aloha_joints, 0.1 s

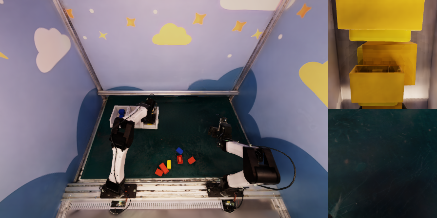R joints -2 86 29 20 10 8, 369 -350 63, 76 -20 -62, -27 -96 -1, 97. L joints -19 129 101 -49 -4 -16, 458 153 36, 23 -1 -97, -5 -100 0, 31. Camera -113 48 908, 63 -1 -78, -1 -100 0
[-0.329, 2.246, 1.769, -0.857, -0.063, -0.275, 0.32, -0.042, 1.504, 0.509, 0.346, 0.168, 0.145, 1.00]

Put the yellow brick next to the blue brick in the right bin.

[-0.330, 2.241, 1.768, -0.854, -0.065, -0.275, 0.00, -0.042, 1.504, 0.509, 0.346, 0.168, 0.145, 0.99]
